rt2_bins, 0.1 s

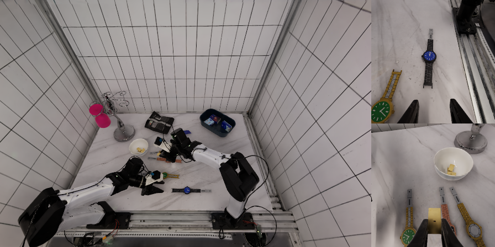R 295 57 137, 17 77 -61, 98 -22 -1, 16. L 136 50 81, -4 -84 -54, -100 -1 9, 40. Camera -141 -83 891, 66 1 -75, 0 -100 -1

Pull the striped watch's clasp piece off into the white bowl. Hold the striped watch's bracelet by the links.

0 138 147 129 124 129 120 255 128 128 128 128 128 128 140
